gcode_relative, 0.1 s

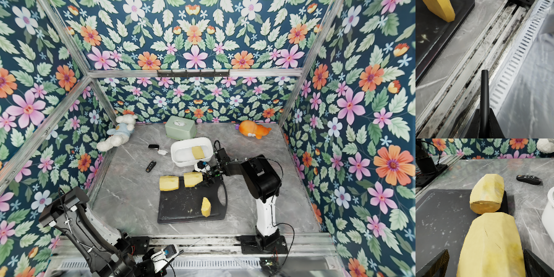R 294 3 57, -18 92 -36, 98 17 -6, 85. L -58 85 92, 33 -58 -74, -87 -50 1, 9. Camera -112 -63 889, 63 0 -78, -1 -100 -1

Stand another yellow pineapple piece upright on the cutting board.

T1 G91 G1 X-0.3 Y0.1 Z-2.5 A0.4 B-0.1 C0.2 S85.8
T2 G91 G1 X0.0 Y0.0 Z0.0 A0.0 B0.0 C0.0 S0.5
